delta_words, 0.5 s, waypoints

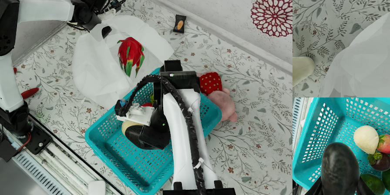R 6 646 233, -33 94 -8, 28 18 94, 49. L -168 730 687, 14 87 48, 68 27 -68, 3. Camera 795, 0 88 48, 100 0 0

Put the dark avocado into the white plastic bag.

R left 70 up 60 away 120 tipaway 16 cw 3 tipleft 11 close 17 L right 1 tipaway 0 close 3
